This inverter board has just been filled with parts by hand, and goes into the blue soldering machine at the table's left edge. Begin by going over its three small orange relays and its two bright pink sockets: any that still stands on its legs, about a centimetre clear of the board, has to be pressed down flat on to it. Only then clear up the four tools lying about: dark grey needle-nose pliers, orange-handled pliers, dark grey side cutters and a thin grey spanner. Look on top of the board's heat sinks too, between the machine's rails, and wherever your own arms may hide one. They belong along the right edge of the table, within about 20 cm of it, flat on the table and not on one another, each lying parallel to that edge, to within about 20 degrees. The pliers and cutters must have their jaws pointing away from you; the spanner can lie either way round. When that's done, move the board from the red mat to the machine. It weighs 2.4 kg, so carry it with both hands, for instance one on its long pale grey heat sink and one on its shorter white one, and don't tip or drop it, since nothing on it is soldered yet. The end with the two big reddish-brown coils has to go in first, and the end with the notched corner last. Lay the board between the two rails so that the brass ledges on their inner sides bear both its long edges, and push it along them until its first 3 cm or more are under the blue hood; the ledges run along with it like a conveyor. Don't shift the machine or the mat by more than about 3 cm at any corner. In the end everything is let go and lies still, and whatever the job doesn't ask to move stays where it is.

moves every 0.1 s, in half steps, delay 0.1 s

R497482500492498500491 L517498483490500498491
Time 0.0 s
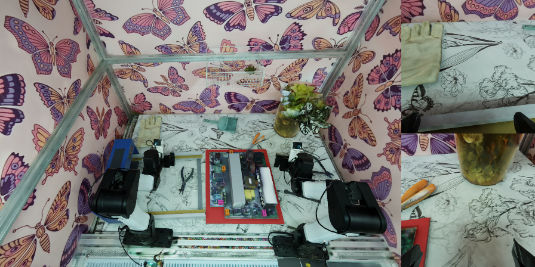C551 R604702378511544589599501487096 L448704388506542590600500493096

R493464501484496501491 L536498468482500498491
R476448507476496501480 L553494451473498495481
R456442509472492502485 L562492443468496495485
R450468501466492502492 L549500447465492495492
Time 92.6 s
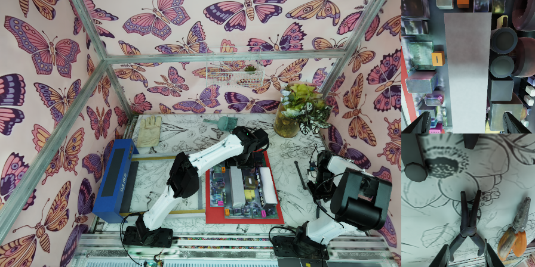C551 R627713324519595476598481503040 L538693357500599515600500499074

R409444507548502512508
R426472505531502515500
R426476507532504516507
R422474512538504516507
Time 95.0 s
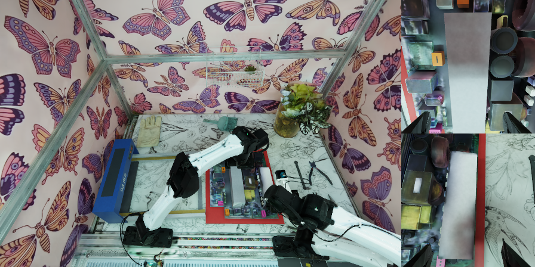C551 R574691324504577564600492504074 L538693357500599515600500499074

R480498519524508516500
R480496517522506517500
R480494519524506519500
R481494518522506520500
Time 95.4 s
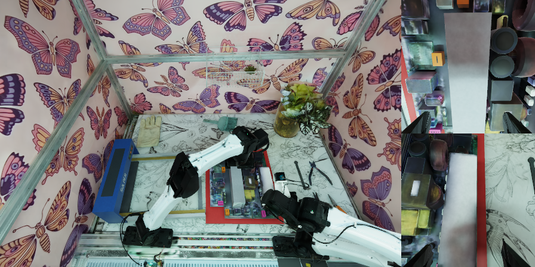C551 R573694324505573568600491502074 L538693357500599515600500499074

R480488517521506519500
R480482517517504517500
R481480515514504517500
R483480514514504517500
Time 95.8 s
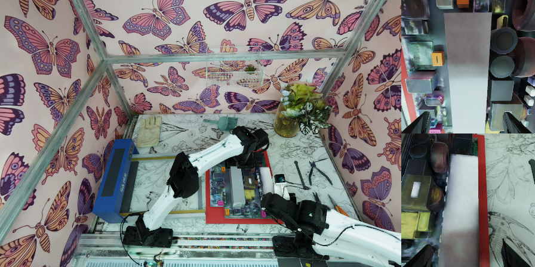C551 R573695325504571571600492502074 L538693357500599515600500499074

R484482512512504516500
R487484513511504514500
R487486510510504513500
R490490507506502509500
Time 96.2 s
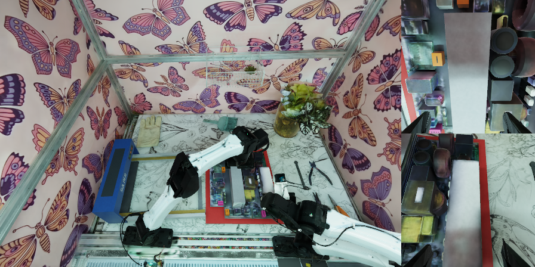C551 R572694326503568573600496500074 L538693357500599515600500499074

R493496504503502506500
R499498501
hold
hold
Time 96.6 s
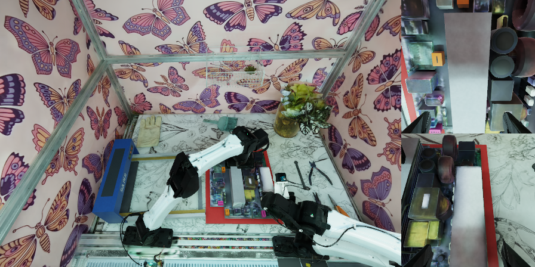C551 R571693326501567575600500499074 L538693357500599515600500499074

hold
R500520500 L501518501
R500534500 L501534501
R500536500 L504534501
R496528501 L511522506503500494500
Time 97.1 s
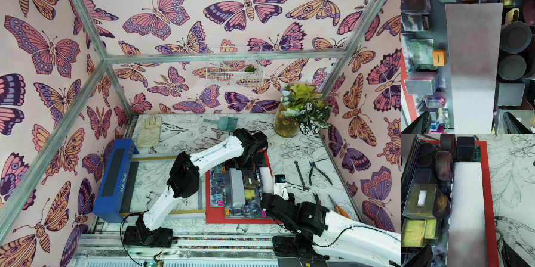C551 R571696326501567574600499499074 L536698356496599512600504499074

R491520503 L517508509506500489500
R493520501 L515508510504500490500
R494518503 L514504509504500490500
R494516503 L515496510506500489500
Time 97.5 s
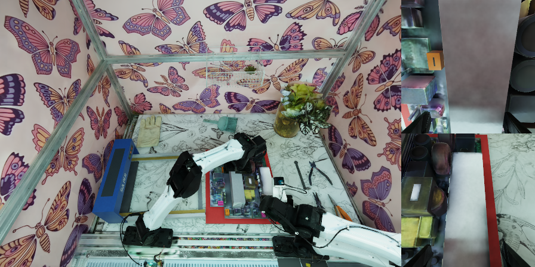C551 R571701326501567574600499499074 L536703355496599512600505499074

R494510503 L513494507504500490500
R496512501 L511494506504500490500
R497514500 L513498504506500492500
R497514500 L513500504506500492500
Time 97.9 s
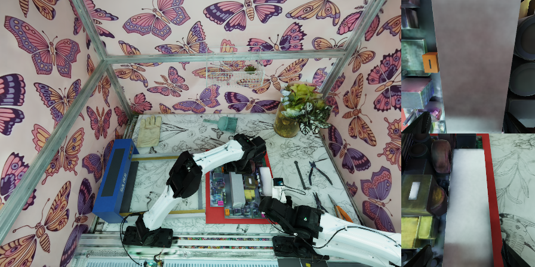C551 R571703326500567575600500499074 L536704356497599512600503499074

R497510500 L511498506504500493500
R499504501 L510498507503500494500
L508498506
L508498506
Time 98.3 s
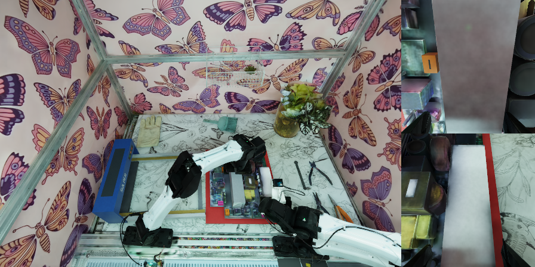C551 R571704326500567575600500499074 L536704356497599513600503499074

L508498506503500494500
L508498506
L510498504
L508498503
L508498503
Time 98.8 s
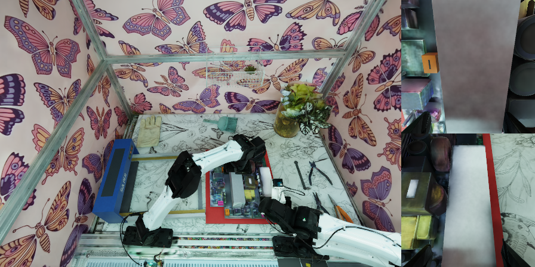C551 R571704326500566575600501499074 L536705356498599513600503499074

R499502499499498499460 L507498504501500496460
R499502499499498499460 L507498504501500496460
R499502499500500500460 L501496501500500500460
R494500500499498501460 L497496497500500503460
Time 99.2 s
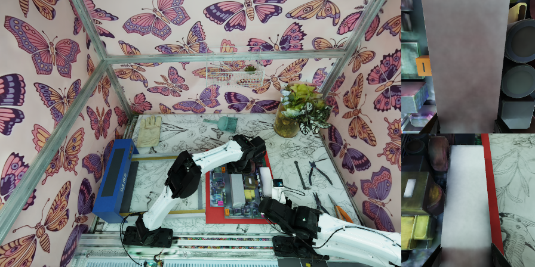C551 R571704326501566575600499499048 L538705356500599514600500499049

R497500500499500501460 L497496497500500503460
R497500500499500501460 L497496500500500503460
R494500500 L496496501
R494500500 L496496501
R494500500 L497496500
R494500500 L497496500
R497500500 L497496500
R496500501 L496496501
R496500501 L496496501
R494500500 L497496500
R494494500 L496490499
R494486500 L497482500
R494472500 L496468501
R496458499 L499456501
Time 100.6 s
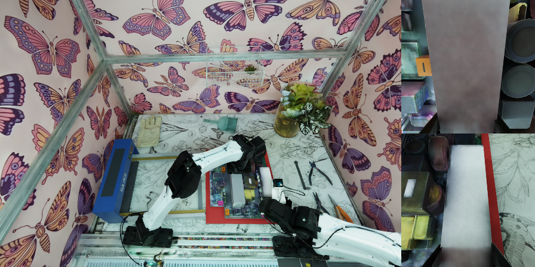C551 R571704326501566575600499499048 L538705356500599514600500499049

R496442499 L497440503
R496426501 L496424501
R496420504 L493414504
R493416507507496502490 L490406507508496500490
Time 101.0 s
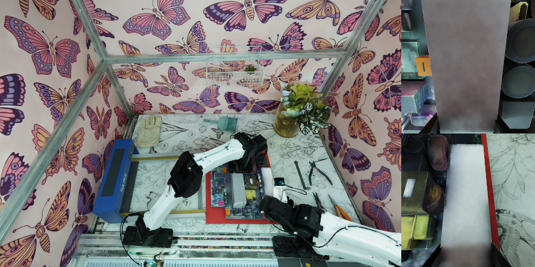C551 R572701325502570572600500497048 L539703355500600509600501497049

R491426511511494500490 L486412511513496499490
R490434515513494499490 L484418512516494499490
R490440518517494497490 L484422515518494496490
R490442521517494497490 L484422518518494496490
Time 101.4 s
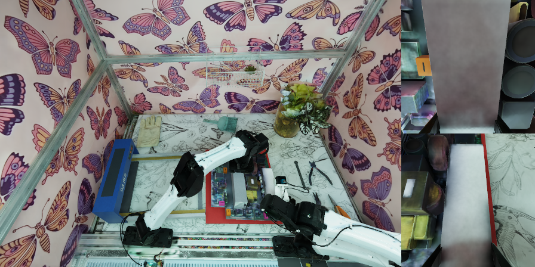C551 R572699324502573569600500496048 L540701354499600505600501496049

R490440521518494499490 L484422518520494497490
R490442521518494499490 L484422518520494497490
R490446521517494497490 L484426518520494497490
R491454520517494497490 L487436518518496496490
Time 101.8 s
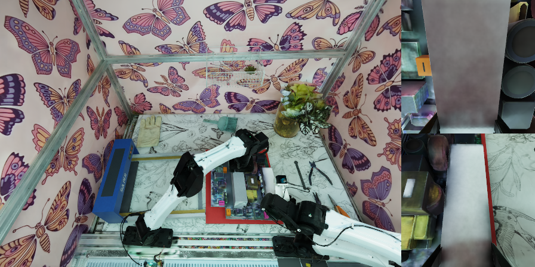C551 R572697324502573569600501497048 L539699354499600505600502497049

R493464518516496496490 L490448518518496496490
R497472517514496497490 L495458518516498496490
R500482514511498497490 L501470516513500496490
R501492507509500497490 L504484513509500497490
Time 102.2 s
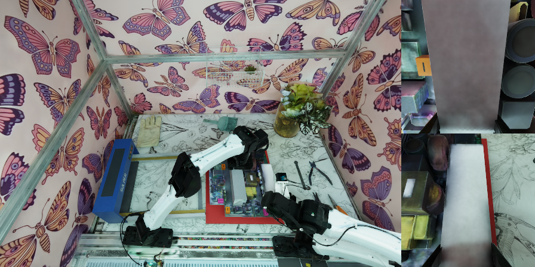C551 R571692325500569572600501499048 L537693355498599510600502499049

R503500503 L506496509
R503504500 L507502504
R503504500 L506504503
R503504500 L504504501
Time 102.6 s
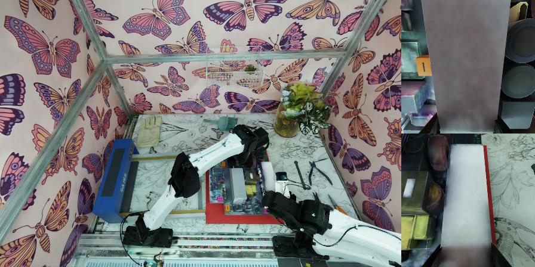C551 R571691326500567574600500499048 L537692356498599513600502500049

R499502504499494499490 L492502500500496500490
R493502510499490499490 L482502498500490500490
R478498521499478499490 L459500495500478500490
R464498529497466500490 L437500489499470501490
R444500537496454504490 L414500483496458504490
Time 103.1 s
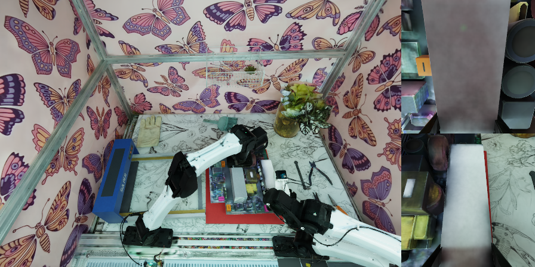C551 R571690329499566575600497504048 L536691357501599515600498504049

R431502544494446506490 L401500479494452506490
R442508532493456507490 L421502479496462507490
R432508536493454510490 L414506477496460507490
R426510541493450510490 L407508476494454508490
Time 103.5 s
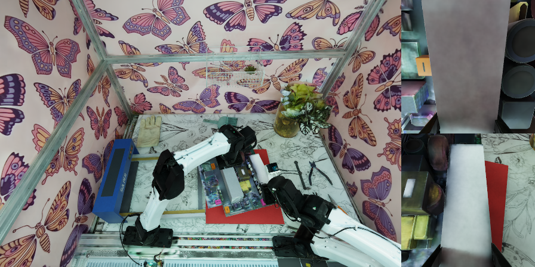C551 R564688335485566574597495524048 L525689356500599515597497524049

R436510532493456510490 L423510478494460508490
R426506536494452511490 L418504473494458508490
R423504538494448508490 L411502472494454506490
R433504529494454508490 L425502472494458506490
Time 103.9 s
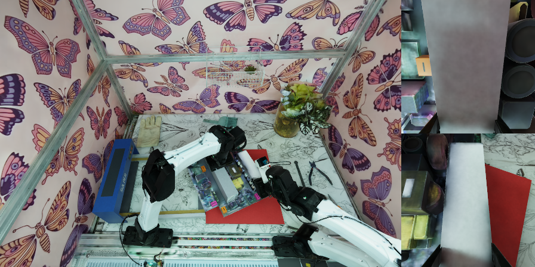C551 R557689342473567569591496540048 L514690355496599515591497541049

R425500531494452511490 L421502471493456507490
R425506531493450510490 L423502469494454506490
R433508526493454507490 L433508468493458504490
R423510527491452508490 L428508466493456504490
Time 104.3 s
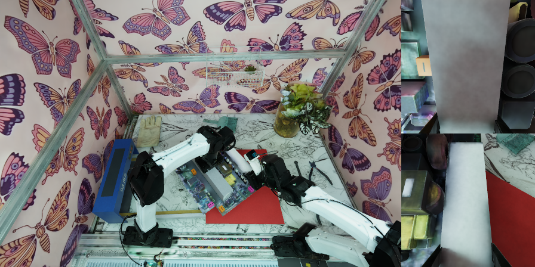C551 R547688350460567562582496558048 L503690354493599514581497558049

R420508527491452508490 L430506468491456503490
R426510524491454508490 L435508468491460503490
R425510526493456510490 L435506468491458503490
R423510524493454510490 L437506467490458501490
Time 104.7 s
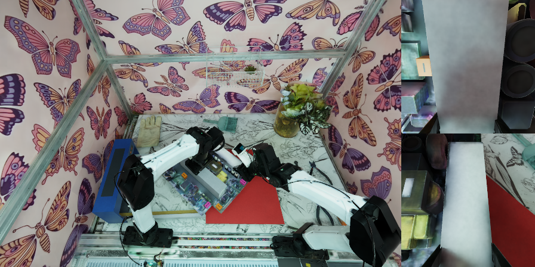C551 R537688357449568553569496572048 L493689353490599513569497573049

R426510522490456510490 L440508467490460501490
R420512521489456508490 L440510467489458500490
R419512520489456508490 L441508465489458500490
R421514516486456508490 L444510462487460498490
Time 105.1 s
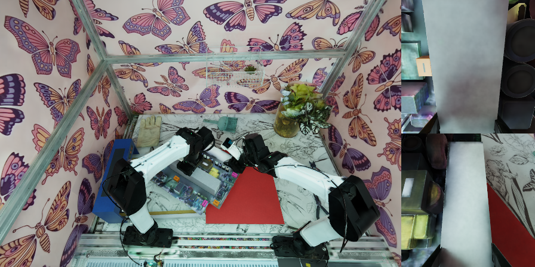C551 R526687365440568543554495584048 L483689352488598513553496585049

R418516513486458508490 L444510462486460500490
R418518510483458508490 L445510461484460498490
R418520507482458507490 L447512460484462498490
R416522506480458508490 L448514461483462497490
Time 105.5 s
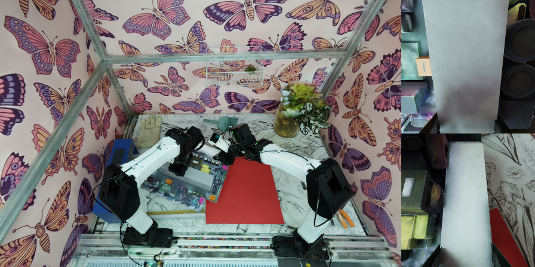C551 R512686372433567531536493593048 L473689351486598511535495593049

R417526503479460507490 L450516460482462498490
R428528498477464505490 L458516463482466498490
R434530495477466505490 L464518463482470495490
R442530489477470505490 L469520463482472495490
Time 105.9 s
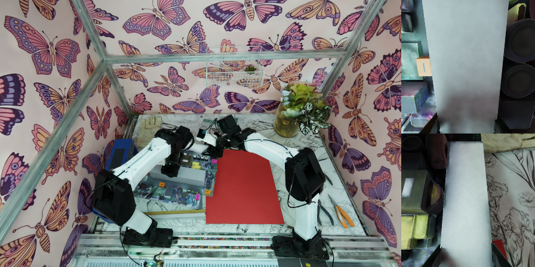C551 R499687378428568518518493598048 L464689350484598509517494598049

R451532487476474504490 L475520463482476495490
R466532480476480504490 L488518464482484495490
R473532478476484504490 L492518466482486495490
R479532478476486504490 L493518467480488494490
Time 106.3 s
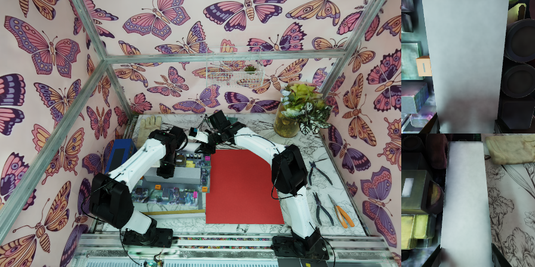C551 R491687380427568510507493599048 L459689348483598507506494600049

R478532477476486504490 L492518469480488494490
R478534477474486505490 L493518470480490494490
R481532477474488505490 L495518469482490495490
R483532477476488504490 L498518469482490495490
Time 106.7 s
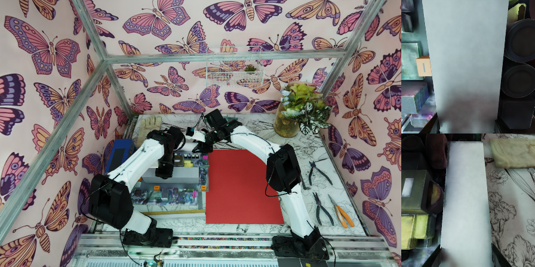C551 R488688381427568507503493600048 L458690348483598506502495600049

R482532476476488504490 L498516469483490494490
R483532477476488504490 L496516470483492494490
R488530476476490504490 L499516470483494494490
R493532473474492505490 L503516472482496495490
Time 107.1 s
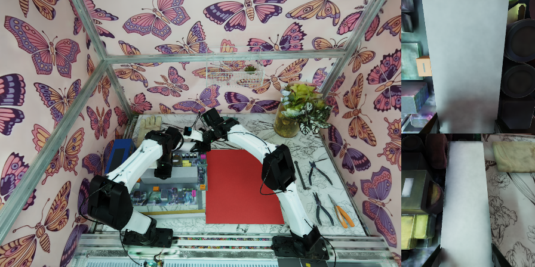C551 R485688382427568504499493600048 L456690348483598505498494600049

R499532473474494505490 L506516472482498495490
R502532473474494505490 L507516473482498495490
R502532473474494505490 L507514473482498495490
R500532472474494505490 L507514473482498495490
R500530475474494505490 L507514473482498495490
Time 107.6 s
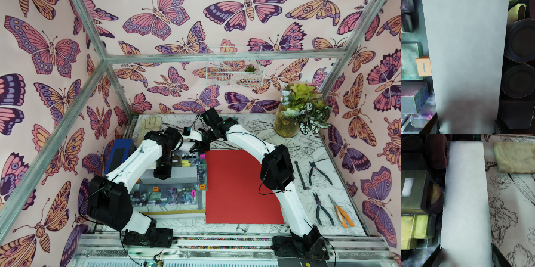C551 R484688382427569503498493600048 L456690347483598505497495600049

R502528476477496505490 L506514477485498496490
R503522480480496505490 L507512485487500496490
R502512484484496504490 L507508493492502494490
R502502493490498504490 L507504502496502496490
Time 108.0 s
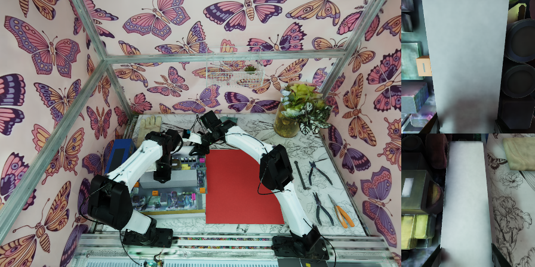C551 R483692379427568498496500600048 L456692344484599498495501600049

R501498496493498504490 L508502506
R503496497494500503490 L507502507
R504496499494500503490 L507502507
R504496499494500503490 L508502509
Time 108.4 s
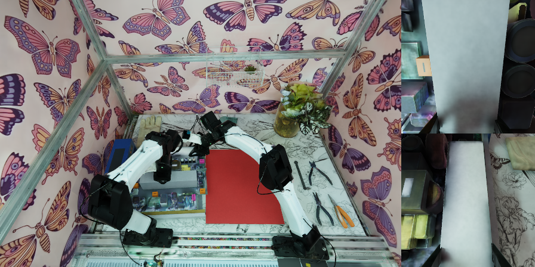C551 R483692378427568496496501600048 L456692343484599497495502600049

R504496499 L508502509
R504496499 L507502510
R503494497 L506502509
R501492499 L504502510500506497490
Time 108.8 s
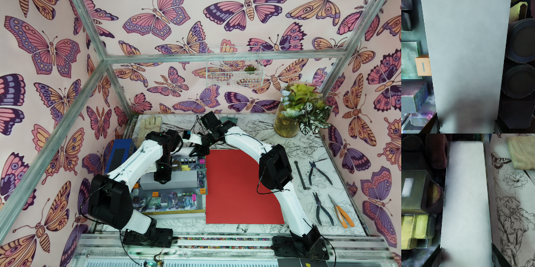C551 R483693378427568495495502600048 L456692343485599497494502600049

R501492499 L504500510500506497490
R501492499 L504500510
R500490497 L503500509
R499490499 L501498507
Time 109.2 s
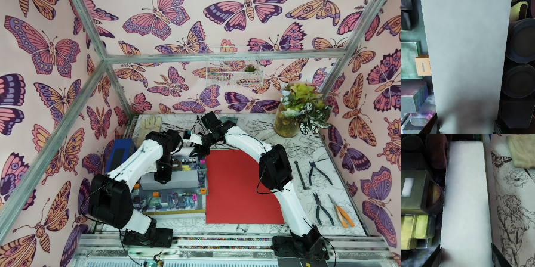C551 R484693378427568495495503600048 L457692343486599496494503600049

R497488497 L500498508
R497488497 L500496506
R496488496 L500496506
R496488496 L500496506
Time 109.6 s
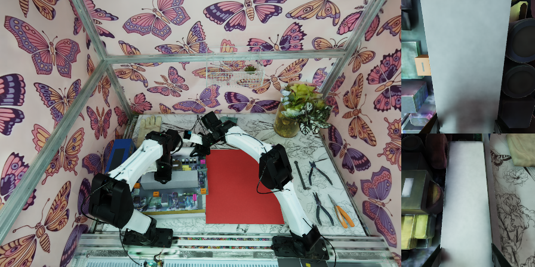C551 R484693379427568495496503600048 L457692344486599496495503600049

R496488496 L500496503
R496488496 L500496503
R496488496 L500496503
R496488496
R496494496 L500504503
R496500496 L499510504
R496502496 L499512504
R496506496501500501490 L500516503
R496512496 L500522503504502499490
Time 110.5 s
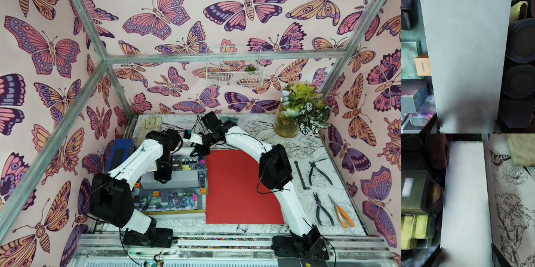C551 R484693379427568495496503600048 L457692344486599496495503600049

R497516494 L499528501
R499514493 L500528500
R499510493 L503522500
R499504493 L503516500
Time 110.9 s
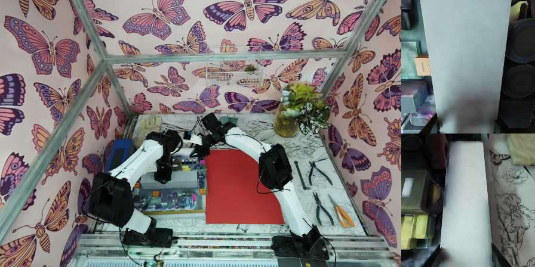C551 R484695379426568496497503600048 L456694344485599496495503600049

R499502493 L503514500
R502502493 L503514500
R500502492 L504514499
R500500492 L503512497
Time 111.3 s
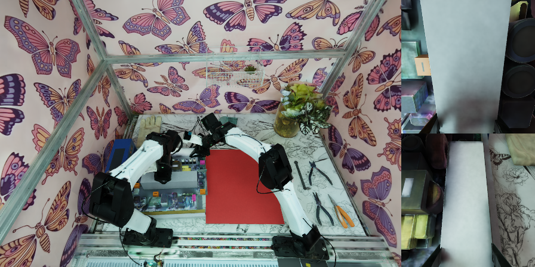C551 R484696379426568496497503600048 L456695344485599496496503600049

R500496494 L501508499
R500490494
R499488496
R497486494
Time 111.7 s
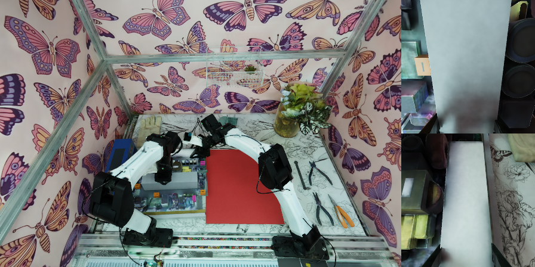C551 R484697379427568496497503600048 L456696344486599496496503600049

R497488494 L500496497
R499488496 L500496497
R499490496
R499492496
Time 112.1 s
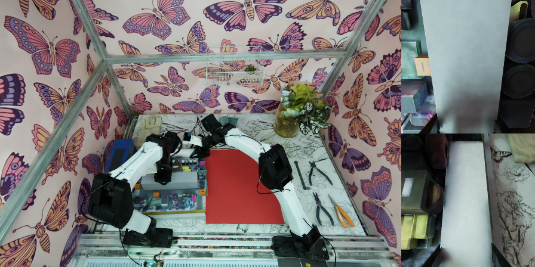C551 R484697379427569496497502600048 L456696344487599497496502600049

R500494497
R500494497
R500494497
R500494497
R500494497
R499506499 L500512503
R499516499500500500490 L499524504
R499526499 L497538500
R497532500503500500490 L499546499500500500490
R497524500 L497538500
